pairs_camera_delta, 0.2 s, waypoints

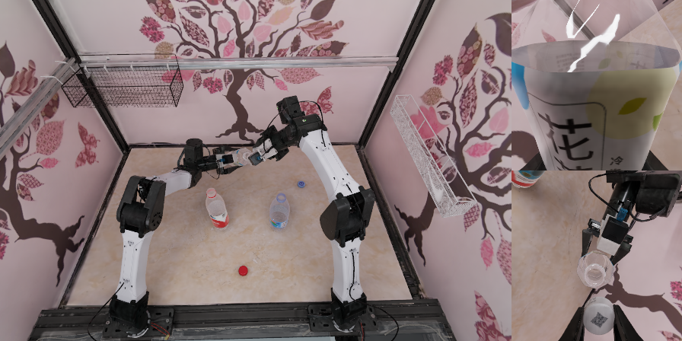R 11 -70 849, -61 22 76, -53 -83 -19, 29. L -72 -50 1002, 90 -19 40, 18 98 5, 59. Camera 881, -1 -64 -77

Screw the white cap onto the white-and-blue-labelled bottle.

R: position x=-5 y=+6 z=-1 rotation rx=-0.9 ry=-0.4 rz=-0.4 grip=-11 | L: position x=+1 y=-4 z=-3 rotation rx=+0.7 ry=+0.2 rz=+0.0 grip=-11
